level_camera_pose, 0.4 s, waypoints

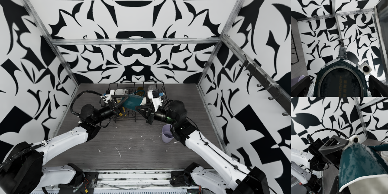R -35 471 308, -94 1 33, 30 42 86, 6. L -87 493 363, 88 -19 43, -10 -97 -21, 95. Camera 802, 0 78 62, 100 -1 0
R491618327406501533530542586006 L478623341588481543490403479095

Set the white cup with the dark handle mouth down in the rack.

R491618327406501533530542586000 L478623341588481543489403478053
